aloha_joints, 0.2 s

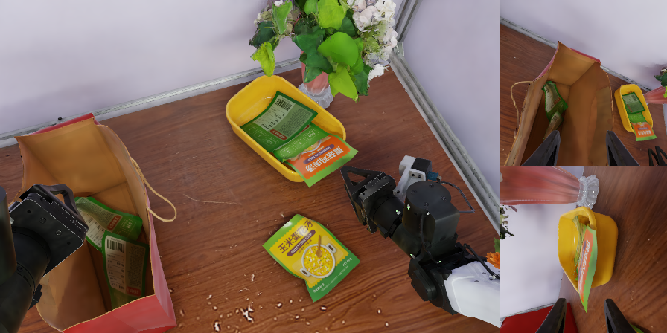R joints 1 88 26 39 -10 76, 401 -270 105, 90 18 -40, -35 -25 -90, 39. L joints -27 86 101 -55 -16 -43, 382 164 353, 77 -8 -63, 22 -90 38, 46. Camera 154 -3 774, 44 -14 -89, -31 -95 -1
[-0.469, 1.498, 1.761, -0.966, -0.280, -0.753, 0.49, 0.010, 1.532, 0.458, 0.689, -0.170, 1.327, 0.42]

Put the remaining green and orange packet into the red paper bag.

[-0.469, 1.498, 1.761, -0.966, -0.280, -0.753, 0.49, -0.022, 1.571, 0.489, 0.688, -0.229, 1.340, 0.43]
